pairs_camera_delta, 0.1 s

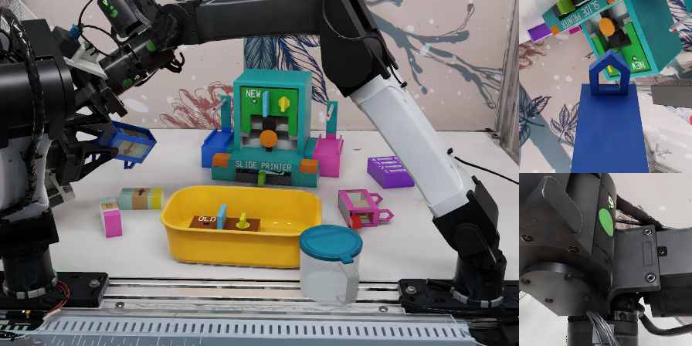R -297 -87 878, -82 56 -6, -51 -68 52, 41. L -251 -44 981, 78 -11 62, -52 -68 52, 34. Camera 467, 0 -93 -37

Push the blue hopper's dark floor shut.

R: position x=-1 y=-2 z=+0 rotation rx=+0.1 ry=+0.0 rz=+0.3 grip=-1 | L: position x=+0 y=+0 z=+0 rotation rx=-0.1 ry=-0.1 rz=-0.1 grip=-14
